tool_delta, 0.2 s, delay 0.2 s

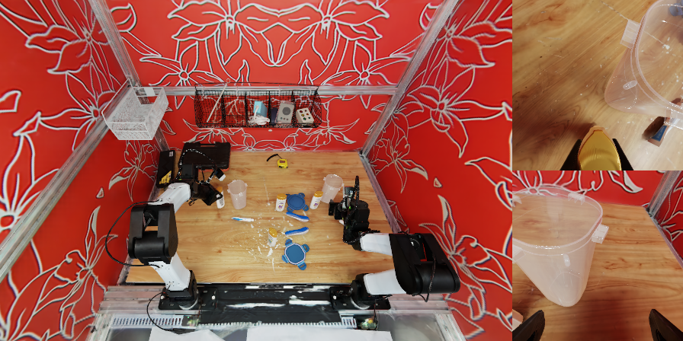R 382 791 486, 13 43 89, 99 -14 -8, 93. L -171 781 516, 49 78 39, 70 -9 -70, 24. Camera 873, 0 76 65, 100 0 0

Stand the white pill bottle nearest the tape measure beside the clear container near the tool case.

R500500500500500500501 L505487514505510507490
